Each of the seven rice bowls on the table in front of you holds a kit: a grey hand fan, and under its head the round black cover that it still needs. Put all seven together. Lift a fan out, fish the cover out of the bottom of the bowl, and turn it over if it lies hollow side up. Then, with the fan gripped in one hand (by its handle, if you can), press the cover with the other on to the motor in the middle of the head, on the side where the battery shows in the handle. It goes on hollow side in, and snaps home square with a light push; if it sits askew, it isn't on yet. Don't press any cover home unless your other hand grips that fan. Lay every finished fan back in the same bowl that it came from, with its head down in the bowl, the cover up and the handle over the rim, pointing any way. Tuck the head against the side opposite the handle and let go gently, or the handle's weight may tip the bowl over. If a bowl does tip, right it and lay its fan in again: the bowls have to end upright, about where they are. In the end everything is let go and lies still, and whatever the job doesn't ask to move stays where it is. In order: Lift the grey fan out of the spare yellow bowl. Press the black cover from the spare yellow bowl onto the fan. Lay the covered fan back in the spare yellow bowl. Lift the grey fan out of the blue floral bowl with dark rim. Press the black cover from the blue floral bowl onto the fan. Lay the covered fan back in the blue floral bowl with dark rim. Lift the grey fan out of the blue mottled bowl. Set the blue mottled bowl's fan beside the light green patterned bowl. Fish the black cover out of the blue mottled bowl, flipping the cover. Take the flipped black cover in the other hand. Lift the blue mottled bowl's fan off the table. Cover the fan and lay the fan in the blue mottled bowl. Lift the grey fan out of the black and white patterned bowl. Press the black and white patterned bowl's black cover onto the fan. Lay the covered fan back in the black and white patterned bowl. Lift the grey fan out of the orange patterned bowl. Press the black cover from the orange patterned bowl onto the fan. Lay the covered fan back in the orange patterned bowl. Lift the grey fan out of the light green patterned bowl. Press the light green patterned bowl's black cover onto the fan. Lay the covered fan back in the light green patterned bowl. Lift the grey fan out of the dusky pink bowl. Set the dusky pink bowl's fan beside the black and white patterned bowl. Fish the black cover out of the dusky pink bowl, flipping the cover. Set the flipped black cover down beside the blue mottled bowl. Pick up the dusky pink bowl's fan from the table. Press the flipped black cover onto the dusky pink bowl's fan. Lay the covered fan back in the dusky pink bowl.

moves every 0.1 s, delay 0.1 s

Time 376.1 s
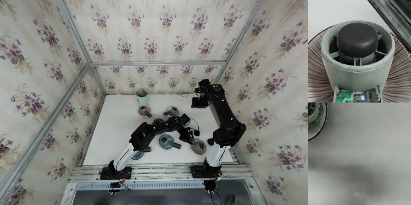C549 R579666380490596524600510501037 L574703328569561460452497412036

L505507500
L505508500
L505509500
L504508501
L503505501
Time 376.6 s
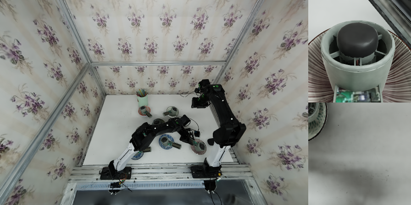C549 R579666380490596524600510501037 L575705328570560460452497412036

L502503501
L501501501
L501501501
L501502501
hold
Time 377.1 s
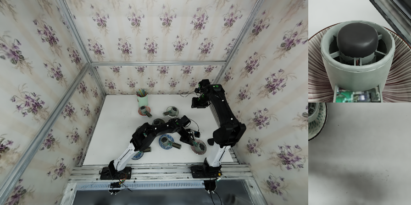C549 R579666380490596524600510501037 L576706327569560460452497412036

L501499501
hold
hold
hold
hold
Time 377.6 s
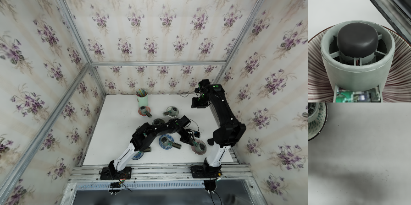C549 R579666380490596524600510501037 L576706327570559460452497412036

R500500500500500500513 L500499501501500500515
R500500500500500500513 L500499500501500500515
R500500500500500500508 L500499500501500500514
hold
hold
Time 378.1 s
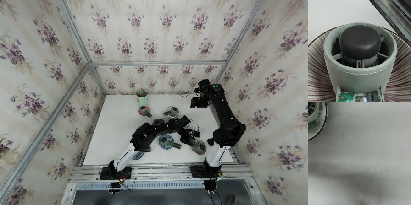C549 R579666380490597524600510501049 L576706328571558460452498412049

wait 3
L495492502
L492483504
L489469506
L488453507
L489443511
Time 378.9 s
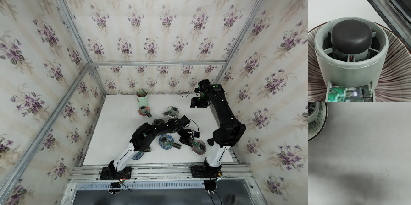C549 R579666380490597524600510501050 L574705327568560459452495412049

L484440513503497497500
L478444512502494498500
L476453510502493500500
L468471513502489501500
L461488516503484503500
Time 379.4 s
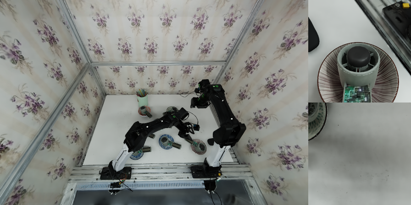C549 R579666380490597524600510501050 L569685330573558464455500411049

L458500519503482503500
L461496525506480501500
L465491529508480498500
L467489529509480497500
L466489529509480497500
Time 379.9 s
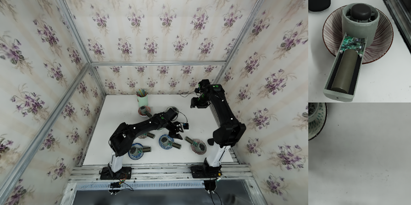C549 R579666380490597524600510501050 L551686333574563479473499404049

L465490529509479498500
L466492528508480498500
L464492529508479499500
L463492529509479499500
L463493528508480499500
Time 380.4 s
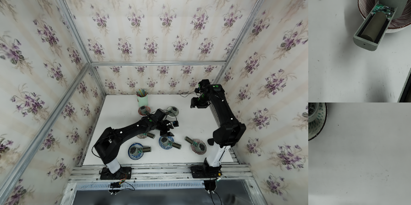C549 R579666380490597524600510501050 L535685340577564500495506400049

L462492528508479499500
L461493529508479499500
L462494527508480499500
L460494527508479499500
L459494527508479500500
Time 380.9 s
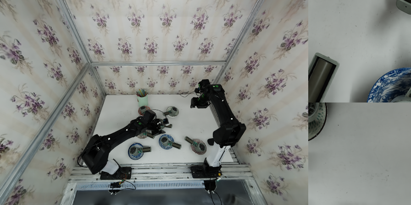C549 R579666380490597524600510501050 L521685345574565519516511402049

L460493526508480500500
L459493527508479500500
L458494526508479500500
L458495525508480500500
L457494525508480500500
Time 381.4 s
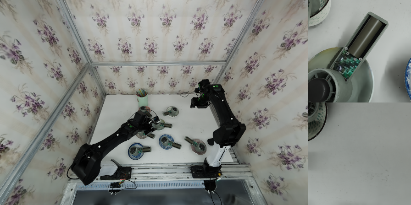C549 R579666380490597524600510501050 L505685352566564539537518409049

L457494526508479500500
L458494525508480500500
L457494525508480500500
L455493525508479500500
L457493524508480500500
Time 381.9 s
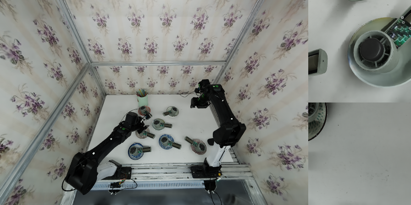C549 R579666380490597524600510501050 L488685358555562556556523420049

L456493523508480501500
L455493523509479501500
L455493522508480501500
L454492522509479501500
L453491523509479501500
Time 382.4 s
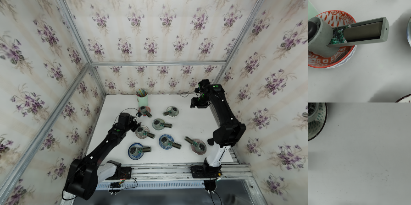C549 R579666380490597524600510501050 L470686364537559572573528438049

L455491522509480500500
L453491522509480500500
L453490522509480501500
L459491520508482501500
L464493518508484501500
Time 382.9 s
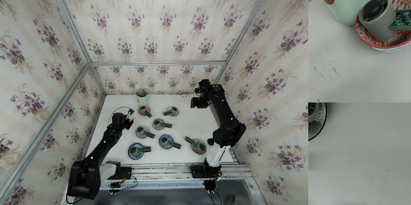C549 R579666380490597524600510501050 L454685370519554582585533458049

L467496516506485501500
L469497515506486501500
L475495513505488501500
L478495511505490501500
L480496510504491500500
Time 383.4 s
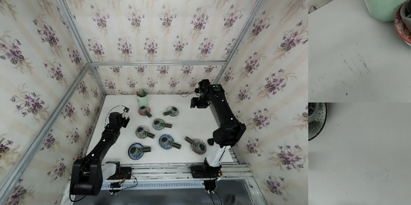C549 R579666380490597524600510501050 L445684374509551586589535470049

L480497510504491500500
L481497509504491500500
L483497509504492501500
L483497508504492501500
L482497508503492501500
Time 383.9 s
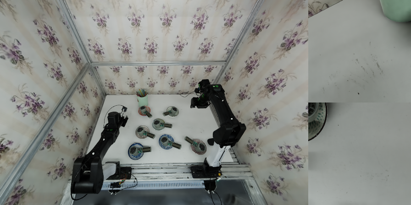C549 R579666380490597524600510501050 L441684375504549587590535476049

L484498507503492500500
L486497507503493500500
L489497506503494500500
L490497506503495500500
L490497505503495501500
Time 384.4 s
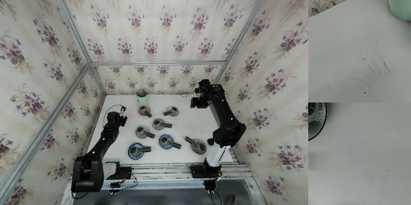C549 R579666380490597524600510501050 L439684376501549587591536479049

L491497505503495501500
L492498504502496501500
L495498503
L497499501
hold
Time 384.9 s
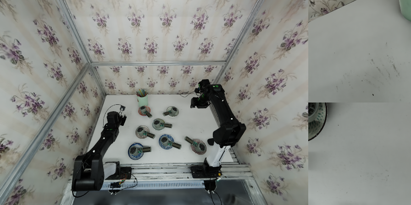C549 R579666380490597524600510501050 L437684377497547588591537483049

hold
hold
hold
hold
hold
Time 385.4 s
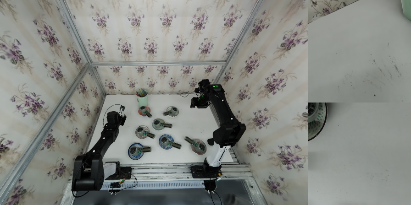C549 R579666380490597524600510501050 L437683378497547588591537484049

hold
hold
hold
hold
hold
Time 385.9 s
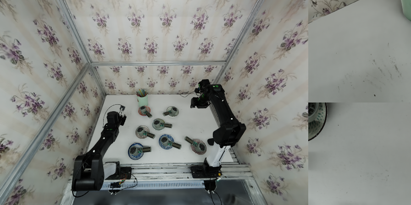C549 R579666380490597524600510501050 L437683378497547588591537484049

hold
hold
hold
hold
hold
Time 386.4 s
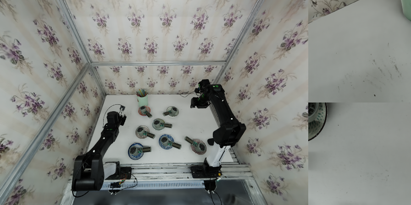C549 R579666380490597524600510501050 L437683378497547588591537484049

done
